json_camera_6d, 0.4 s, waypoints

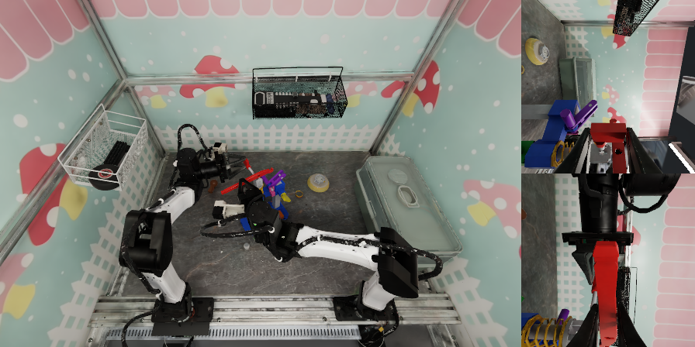R -54 33 707, -35 -71 61, -3 -64 -77, 17. L -64 -38 786, 97 -21 13, -3 -62 -78, 32. Camera 883, 0 -63 -78
{"right": {"position": [-0.054, 0.033, 0.707], "rotation": [-0.935, 0.292, -0.202, -0.034, -0.639, -0.768], "gripper": 0.017}, "left": {"position": [-0.064, -0.038, 0.786], "rotation": [-0.245, -0.755, 0.608, -0.027, -0.622, -0.783], "gripper": 0.032}}

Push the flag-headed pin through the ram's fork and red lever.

{"right": {"position": [-0.055, 0.039, 0.713], "rotation": [-0.934, 0.293, -0.202, -0.034, -0.639, -0.769], "gripper": 0.004}, "left": {"position": [-0.064, -0.038, 0.786], "rotation": [-0.245, -0.755, 0.608, -0.027, -0.622, -0.783], "gripper": 0.020}}
